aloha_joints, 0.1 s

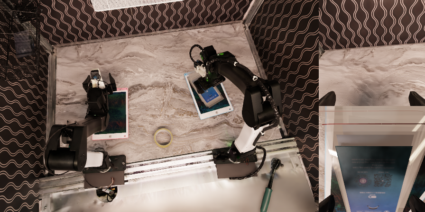R joints 16 110 80 -60 0 -12, 338 -213 53, -1 -1 -100, 46 -89 0, 92. L joints -6 88 21 53 -14 2, 395 302 128, 96 14 -23, 12 -99 -10, 92. Camera -25 36 918, 31 -1 -95, -7 -100 -2
[-0.111, 1.530, 0.366, 0.933, -0.239, 0.038, 1.00, 0.278, 1.919, 1.388, -1.040, 0.005, -0.207, 1.00]

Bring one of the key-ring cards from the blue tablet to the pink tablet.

[-0.111, 1.530, 0.366, 0.933, -0.239, 0.038, 1.00, 0.268, 1.928, 1.353, -0.997, 0.005, -0.209, 1.00]
